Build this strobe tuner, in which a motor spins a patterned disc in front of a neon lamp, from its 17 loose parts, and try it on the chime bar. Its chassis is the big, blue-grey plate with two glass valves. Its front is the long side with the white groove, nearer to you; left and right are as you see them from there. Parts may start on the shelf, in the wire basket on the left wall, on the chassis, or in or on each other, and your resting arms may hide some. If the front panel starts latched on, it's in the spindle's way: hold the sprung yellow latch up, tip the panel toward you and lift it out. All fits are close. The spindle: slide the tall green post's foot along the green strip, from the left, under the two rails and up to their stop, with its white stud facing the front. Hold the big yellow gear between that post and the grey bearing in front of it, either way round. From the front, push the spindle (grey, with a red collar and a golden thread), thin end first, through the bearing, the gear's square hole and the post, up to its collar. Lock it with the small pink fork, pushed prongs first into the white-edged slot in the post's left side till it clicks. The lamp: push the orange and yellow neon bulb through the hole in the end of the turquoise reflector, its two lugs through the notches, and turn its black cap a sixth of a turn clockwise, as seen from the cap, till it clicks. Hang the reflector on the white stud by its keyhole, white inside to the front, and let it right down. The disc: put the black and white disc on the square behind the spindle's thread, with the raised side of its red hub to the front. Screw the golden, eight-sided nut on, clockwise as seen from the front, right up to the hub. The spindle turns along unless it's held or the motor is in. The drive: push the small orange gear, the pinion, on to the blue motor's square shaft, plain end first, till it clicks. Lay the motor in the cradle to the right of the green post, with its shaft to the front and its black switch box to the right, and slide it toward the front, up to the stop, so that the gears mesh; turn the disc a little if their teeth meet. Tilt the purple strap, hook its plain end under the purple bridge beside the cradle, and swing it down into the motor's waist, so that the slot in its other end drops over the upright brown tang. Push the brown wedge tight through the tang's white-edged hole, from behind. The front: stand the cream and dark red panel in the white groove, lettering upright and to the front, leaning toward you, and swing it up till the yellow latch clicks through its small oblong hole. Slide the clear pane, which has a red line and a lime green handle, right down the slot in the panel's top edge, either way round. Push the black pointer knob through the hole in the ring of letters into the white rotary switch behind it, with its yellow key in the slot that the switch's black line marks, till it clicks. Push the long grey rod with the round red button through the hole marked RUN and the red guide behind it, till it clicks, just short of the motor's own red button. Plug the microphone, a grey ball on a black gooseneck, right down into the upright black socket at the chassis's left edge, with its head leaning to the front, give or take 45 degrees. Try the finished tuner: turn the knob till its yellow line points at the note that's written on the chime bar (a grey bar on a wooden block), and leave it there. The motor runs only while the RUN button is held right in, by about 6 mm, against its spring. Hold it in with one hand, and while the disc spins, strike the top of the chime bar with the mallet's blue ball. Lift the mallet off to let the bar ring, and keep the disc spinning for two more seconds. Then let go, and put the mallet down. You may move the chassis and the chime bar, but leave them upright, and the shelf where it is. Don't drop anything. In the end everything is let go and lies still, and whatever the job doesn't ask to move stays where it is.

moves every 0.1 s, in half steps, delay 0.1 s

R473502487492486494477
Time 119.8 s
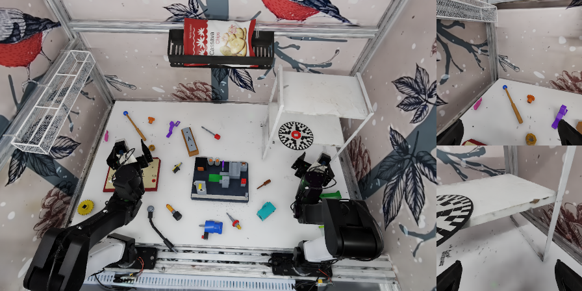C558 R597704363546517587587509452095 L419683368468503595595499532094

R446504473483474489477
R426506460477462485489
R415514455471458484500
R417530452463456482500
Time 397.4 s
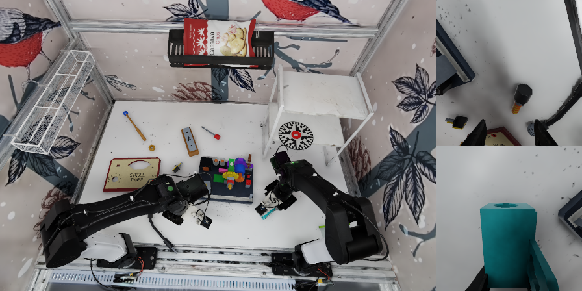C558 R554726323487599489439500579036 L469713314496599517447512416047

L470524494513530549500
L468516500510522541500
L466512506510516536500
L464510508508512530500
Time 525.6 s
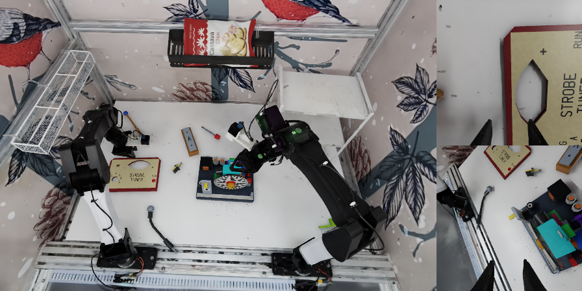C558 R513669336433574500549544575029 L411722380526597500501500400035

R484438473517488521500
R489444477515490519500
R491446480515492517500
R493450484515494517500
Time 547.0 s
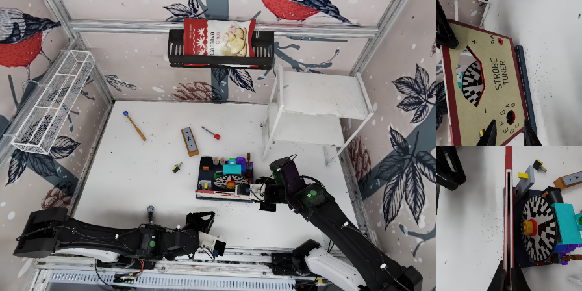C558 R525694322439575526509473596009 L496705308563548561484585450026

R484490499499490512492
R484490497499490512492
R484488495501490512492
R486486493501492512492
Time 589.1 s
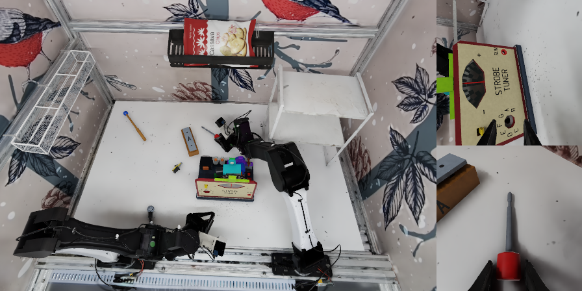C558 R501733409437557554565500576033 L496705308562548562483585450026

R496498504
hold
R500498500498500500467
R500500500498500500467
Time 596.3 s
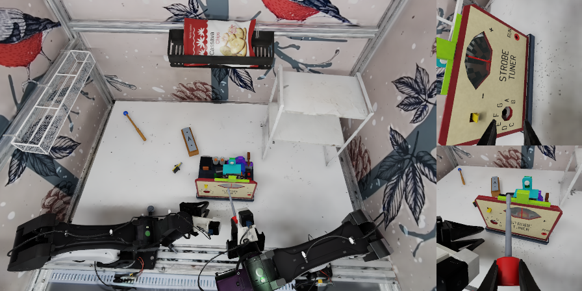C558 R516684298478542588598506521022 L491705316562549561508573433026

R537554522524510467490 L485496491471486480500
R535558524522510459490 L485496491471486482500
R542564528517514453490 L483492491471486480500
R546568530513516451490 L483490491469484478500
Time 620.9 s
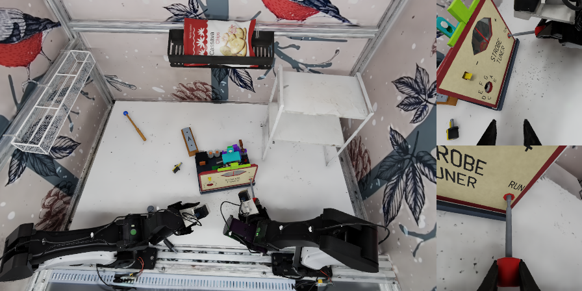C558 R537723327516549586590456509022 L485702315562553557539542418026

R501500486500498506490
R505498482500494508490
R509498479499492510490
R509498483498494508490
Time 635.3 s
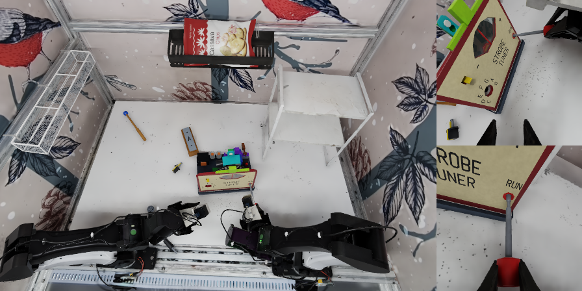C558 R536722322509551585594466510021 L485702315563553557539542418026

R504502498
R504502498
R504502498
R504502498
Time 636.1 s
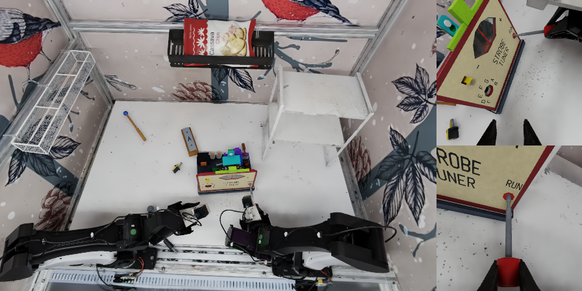C558 R535722322510551585594466509021 L485702315563553557539542418026

R501506486498506498490
R503506490
R504506494
R506506496
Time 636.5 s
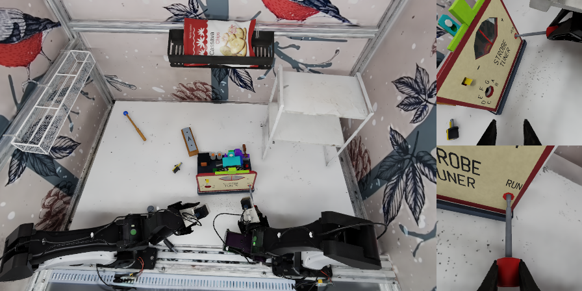C558 R535722320512551585594467507021 L485702315563553557539542418026

R506506496
R506506498
R506506498
R506506498496502494490
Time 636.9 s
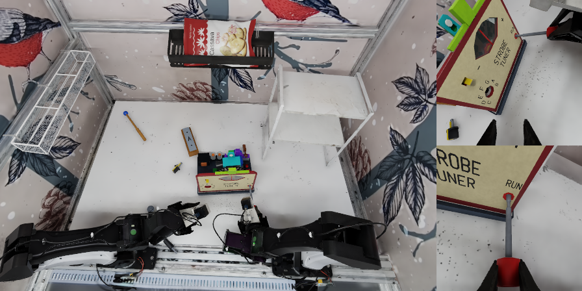C558 R535722320512551585594468507021 L485702315563553557539542418026

R506506498496502496490
R506506498
R506506498
R506506498
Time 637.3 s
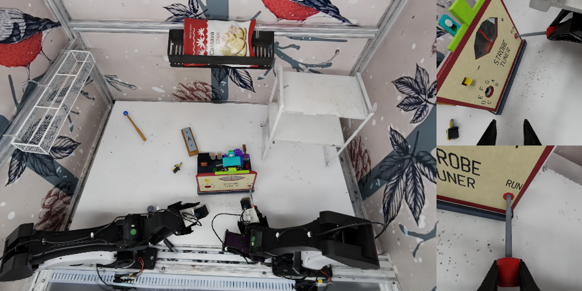C558 R535722320512551585594467506021 L485702315563553557539542418026

R506506498
R506506498
R506506498
R506506498
R504506492496502496490
R501508486496504496490
R501508482494506496490
R503508484494506498490
R500506492496504502490
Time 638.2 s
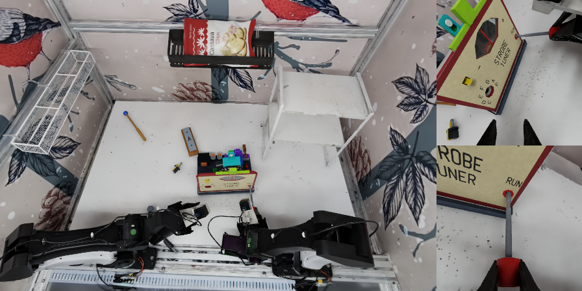C558 R536723318516552584593462505021 L485702315563553557539542418026

R492502498498504506490
R480500501501502512490
R474500503501500514490
R470498504501498516490
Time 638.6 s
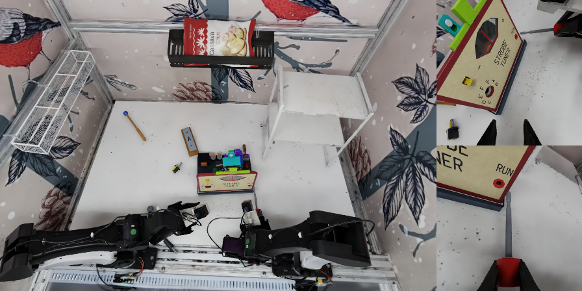C558 R538723317520552583591459504021 L485702315563553557539542418026

R470498504501498516490
R474496503501498514490
R480496503501498510490
R488496503
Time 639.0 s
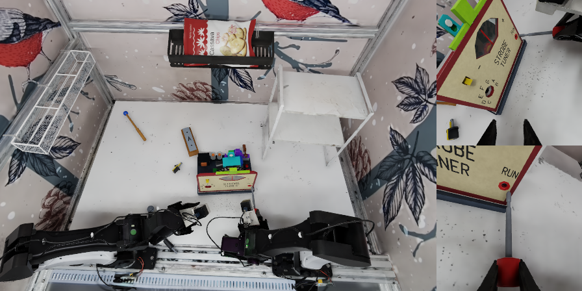C558 R535724317517553583593464504021 L485702315563553557539542418026

R494498502
hold
hold
hold
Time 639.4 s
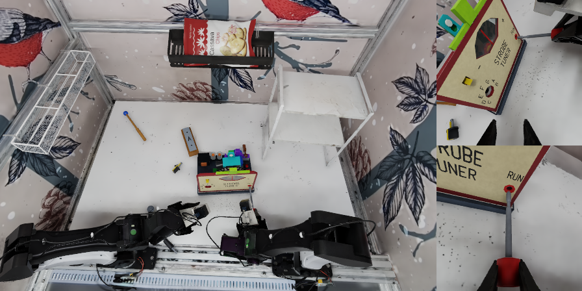C558 R534723318515553583594466505021 L485702315563553557539542418026

hold
hold
R502498500502500500490
R500498502504500502490
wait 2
R502498502
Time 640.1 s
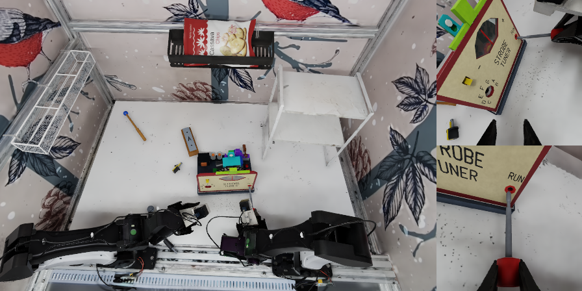C558 R534723318515553583594467505021 L485702315563553557539542418026

R504498502
R504498502
R504498502
R504498502
R504498502
R502496502
hold
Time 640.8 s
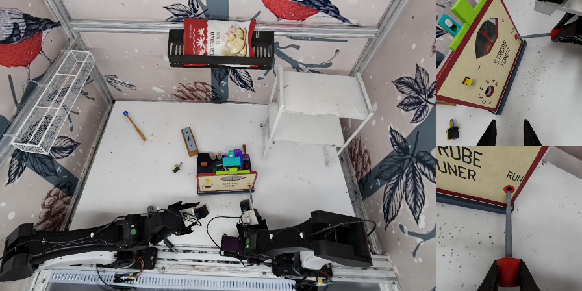C558 R534723318515553584594467504021 L485702315563553557539542418026

hold
hold
hold
hold
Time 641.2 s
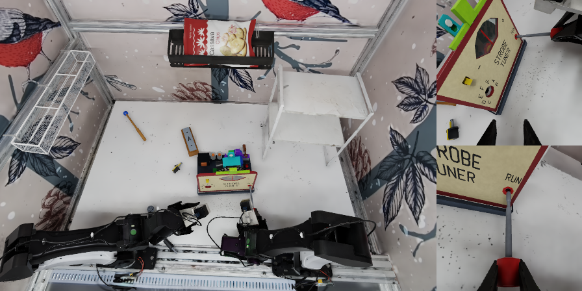C558 R534723318515552584594467504021 L485702315563553557539542418026

R498500504
R494500506
R493500512
R491500517
R489500525500496500490
R488500529
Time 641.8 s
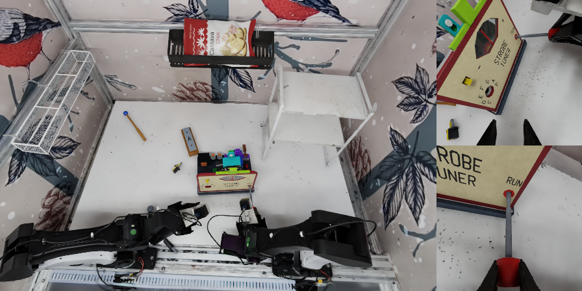C558 R534723319515552584594467503021 L485702315563553557539542418026

R488500533
R486500535
R487500527
R487500523
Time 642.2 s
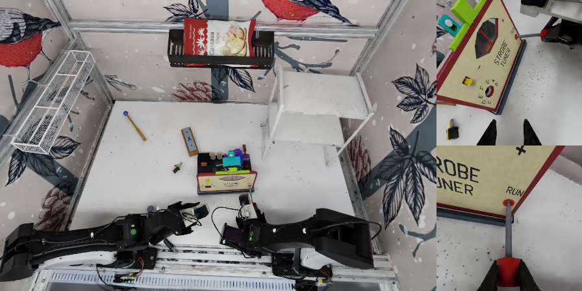C558 R534723324515551584594466504021 L485702315563553557539542418026

R487500521
R489500521
R489500519
R493500516498500504490
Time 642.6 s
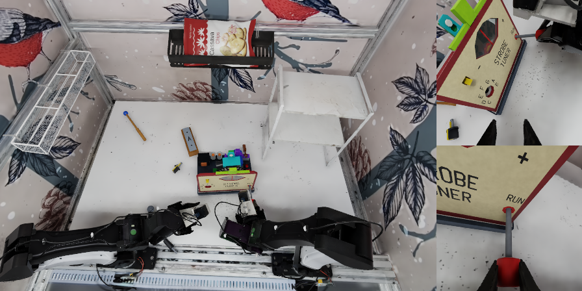C558 R534723327516551584593465504021 L485702315563553557539542418026

R499500514
R499502512
R499502510
R498502508
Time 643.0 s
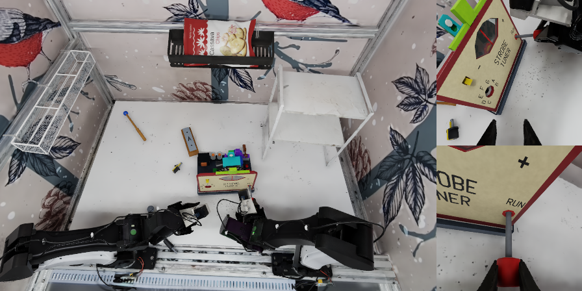C558 R534723328515551584594465505021 L485702315563553557539542418026

R498500506
R498500506
R498502504
R498502504
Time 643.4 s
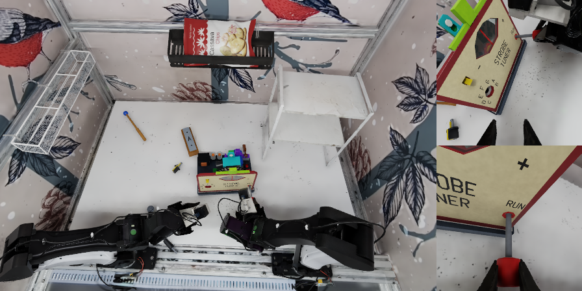C558 R534723328515552584594466504021 L485702315563553557539542418026

hold
hold
hold
hold
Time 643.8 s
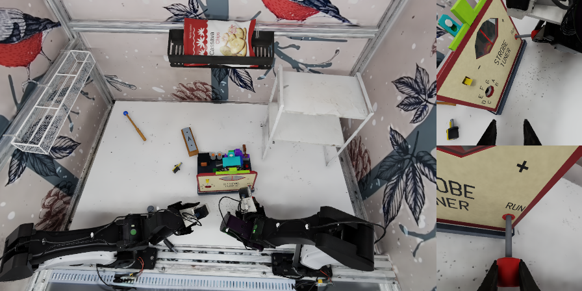C558 R534723329515552584594467504021 L485702315563553557539542418026

hold
R496500502
R492500506
R493500510500498502490
R493500514
R491500519
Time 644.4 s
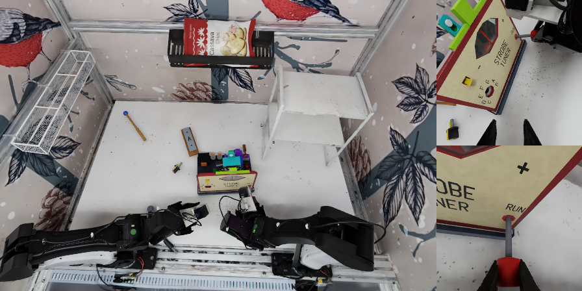C558 R534723330515552584594466504021 L485702315563553557539542418026

R491498523
R489498527498498504490
R490498529
R488498531500498506490
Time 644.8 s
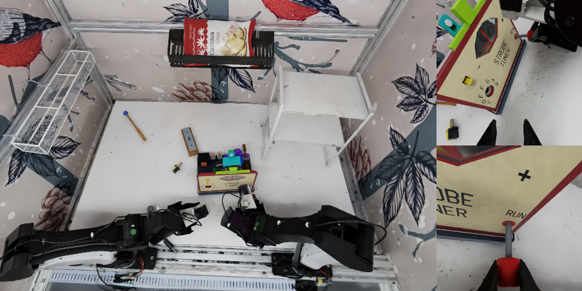C558 R534723332515552584594465505021 L485702315563553557539542418026

R488498531500498506490
R485498527502498508490
R483498527502498508490
R483498527503500510490
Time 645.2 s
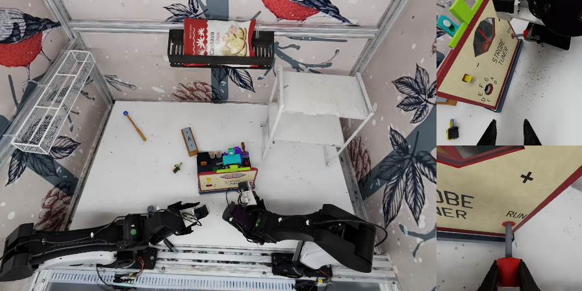C558 R535723335515552584593464506021 L485702315563553557539542418026

R482498529503500510490
R483498527501502510490
R487500525501502510490
R485500521501502512490
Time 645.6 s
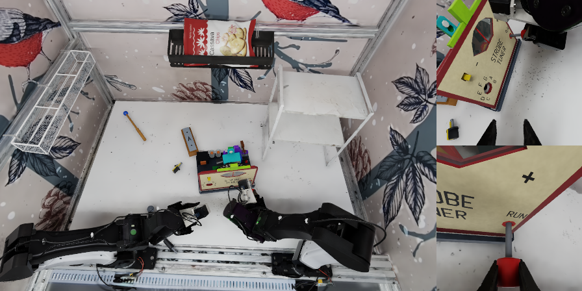C558 R535723337515552584593463506021 L485702315563553557539542418026

R485498519501502512490
R485500515503504512490
R485500515503504512490
R485498515503504512490
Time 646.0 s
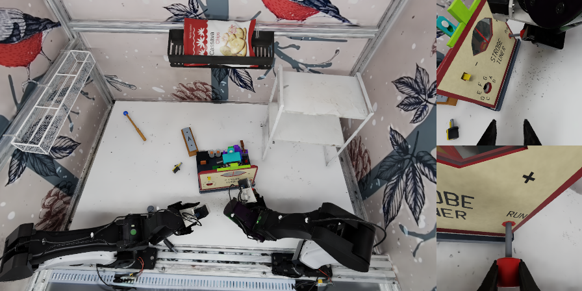C558 R535723337515552584593463506021 L485702315563553557539542418026

R485498515501504512490
R485498515501502512490
R485498515501502512490
R485498515501504512490
R485498515501504512490
R485498515501502512490
R485498515501502512490
R485498515501504512490
R483498511503500512490
R482496509505496514490
R486496503505492514490
R490496499505490514490
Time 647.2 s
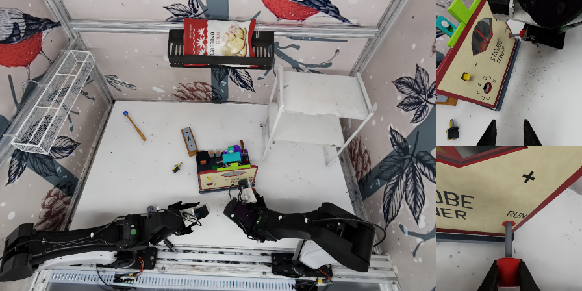C558 R535723337515552584593463506021 L485702315563553557539542418026

R490494499503492512490
R490494495503490510490
R493494490502490508490
R495494488504490506490
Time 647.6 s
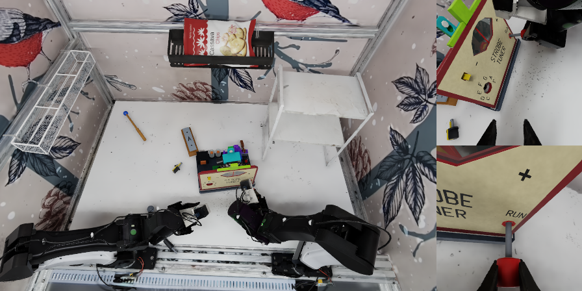C558 R535723337509551585594467510021 L485702315563553557539542418026

R499496488502494504490
R501498490
R501498490
R502498492
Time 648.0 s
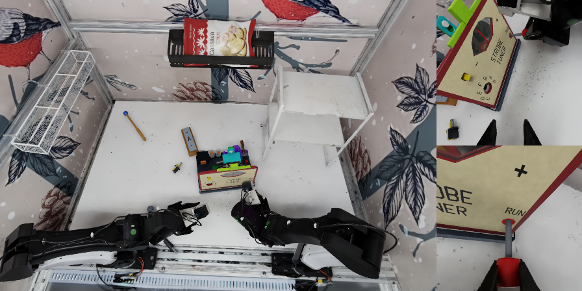C558 R536723336506551586594469511021 L485702315563553557539542418026

R502498492
R502498494
R502498494
R502498492
R502498494
R502498494
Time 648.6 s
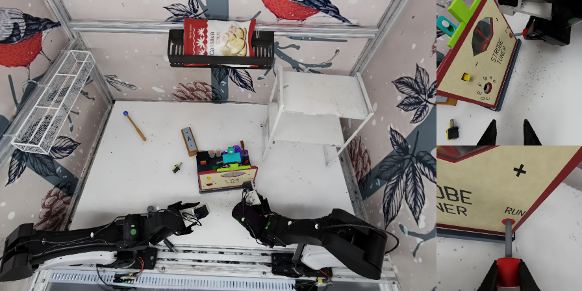C558 R536723336506551586595470512021 L485702315563553557539542418026

R500498494
R502498496
R502498496
hold
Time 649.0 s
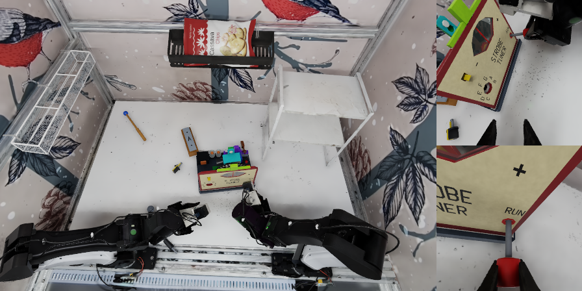C558 R536723335506551586594469512021 L485702315563553557539542418026

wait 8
R504500498502500492490
R508500498503500486490
R508498498503502482490
R508498500503502476490
R506498502502502472490
R508498504502502470490
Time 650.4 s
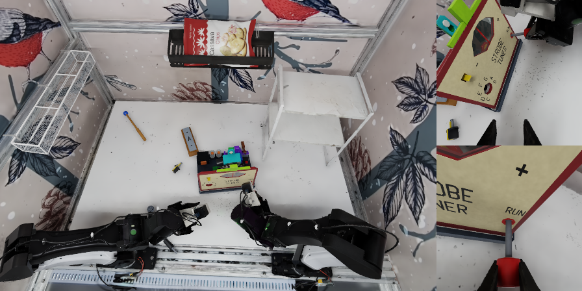C558 R536723335508550586593465512021 L485702315563553557539542418026

R508498504502502468490
R508498504502502468490
R508498504502502466490
R508498504502502466490
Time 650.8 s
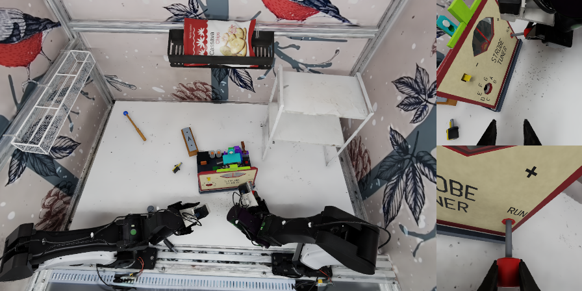C558 R536723335513548587590457511022 L485702315563553557539542418026

R506498504502502466490
R506498504502502468490
R506498504500502470490
R506498504500502470490
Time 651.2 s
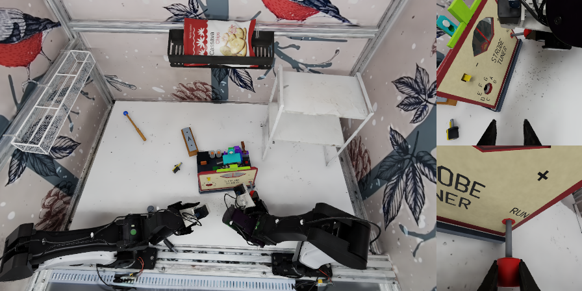C558 R536722335519545587584446510022 L485702315563553557539542418026

R504500506501502474490
R500500508501500478490
R499498512501502484490
R497498516501502490490
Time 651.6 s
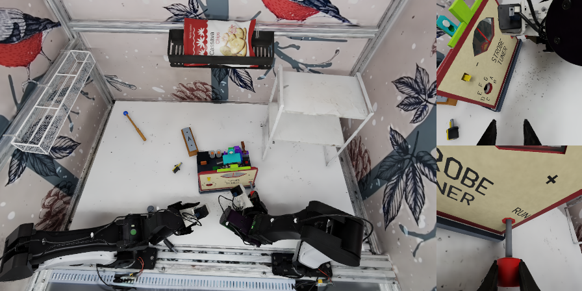C558 R536723335523543587578438511021 L485702315563553557539542418026

R495498518502502494490
R493498518
R493498520
R491498521
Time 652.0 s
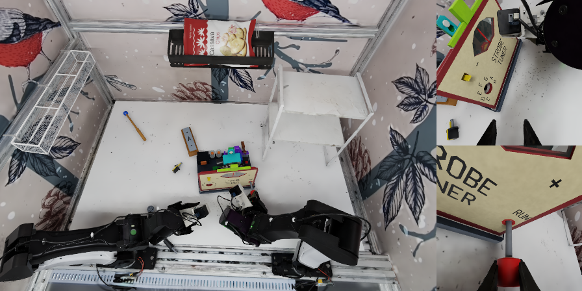C558 R536722335524542588574434511021 L485702315563553557539542418026

R493500520
R495500518
R495500516502504504490
R495500514502506504490
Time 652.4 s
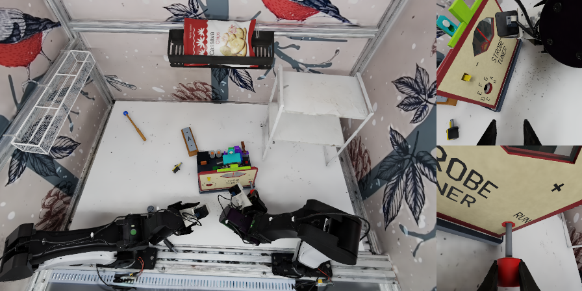C558 R536722336524542588573433512021 L485702315563553557539542418026

R495500514502506506490
R495500514502506506490
R495500514502504506490
R495500512500504504490
